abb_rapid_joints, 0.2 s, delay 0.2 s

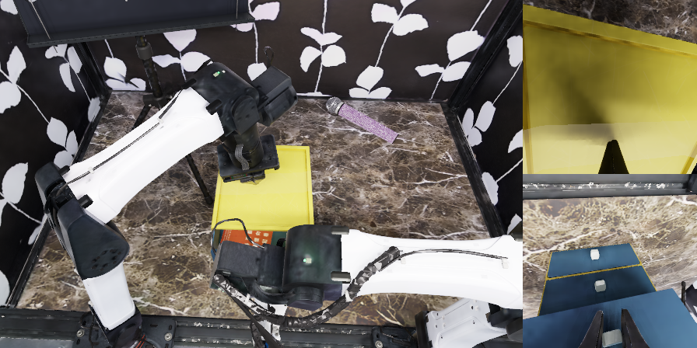R joints 88 91 82 -66 20 -97, 82 29 182, 36 22 -91, -4 98 22, 18. L joints -45 103 112 -88 -1 -56, 250 48 237, 13 -14 -98, 17 -97 16, 0. Camera -123 23 777, 58 2 -82, 4 -100 1
T_ROB_R: MoveAbsJ [88.3,91.4,82.1,-65.6,20.2,-97.3], vmax, fine, tool0;
T_ROB_R: g_MoveTo 17.6;
T_ROB_L: MoveAbsJ [-45.5,102.6,112.0,-87.6,-0.9,-56.2], vmax, fine, tool0;
T_ROB_L: g_MoveTo 0.0;

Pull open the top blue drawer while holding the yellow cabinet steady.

T_ROB_R: MoveAbsJ [103.9,91.1,81.6,-67.4,25.6,-77.9], vmax, fine, tool0;
T_ROB_R: g_MoveTo 11.1;
T_ROB_L: MoveAbsJ [-45.4,105.0,109.3,-90.0,-0.7,-56.3], vmax, fine, tool0;
